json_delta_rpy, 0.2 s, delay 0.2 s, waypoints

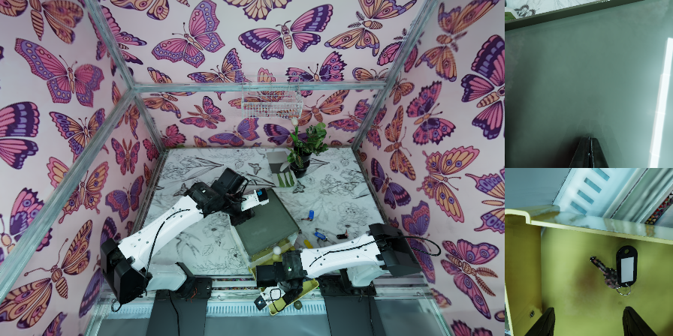R -14 -56 61, -4 2 -100, 82 57 -2, 58. L 193 50 223, 13 -57 -81, -98 -22 0, 0. Camera -153 47 902, 64 0 -77, -1 -100 -1

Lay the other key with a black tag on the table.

{"right": {"position": {"x": -0.9, "y": 8.5, "z": -0.2}, "rotation": {"roll": 0.2, "pitch": 0.1, "yaw": 0.2}, "grip": 0.70}, "left": {"position": {"x": 1.1, "y": 0.6, "z": -3.9}, "rotation": {"roll": 0.9, "pitch": 0.5, "yaw": -0.1}}}
